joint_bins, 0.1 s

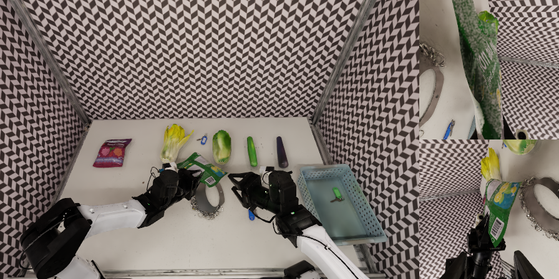R joints 22 52 32 -2 -25 84, 270 -122 201, 62 69 -36, -29 -23 -93, 51. L joints -45 93 42 32 -4 -94, 340 -13 146, 72 -62 -32, 28 -17 95, 11. Camera -109 -48 883, 64 0 -77, -1 -100 -1

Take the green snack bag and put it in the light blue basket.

127 126 127 129 128 133 142 127 129 130 127 126 128 18
